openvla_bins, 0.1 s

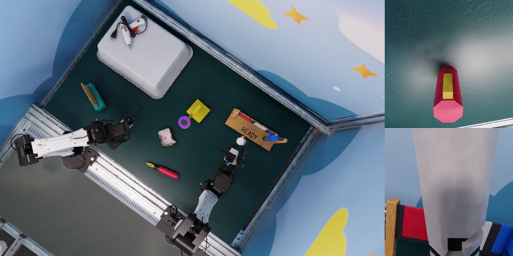R 205 59 1239, 50 -87 -2, 84 49 -25, 26. L -343 40 1357, 3 8 100, 64 76 -8, 56. Camera 1471, 0 -7 -100

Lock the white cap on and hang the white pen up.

136 126 139 127 120 132 0 128 128 128 128 128 128 157
